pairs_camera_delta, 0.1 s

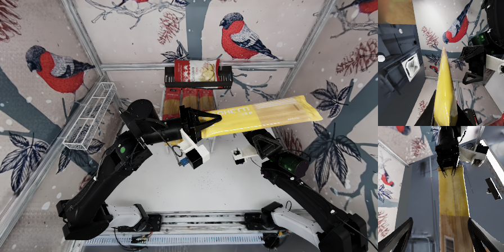R 184 8 473, -71 -53 -46, 13 54 -83, 94. L 73 -12 407, 98 -18 -3, 14 64 75, 18. Camera 900, -1 -64 -77

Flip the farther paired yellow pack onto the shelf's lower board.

R: position x=+10 y=-15 z=+9 rotation rx=-3.5 ry=-1.4 rz=+5.0 grip=+1 | L: position x=+2 y=-9 z=-3 rotation rx=+1.5 ry=+1.0 rz=-2.1 grip=-18
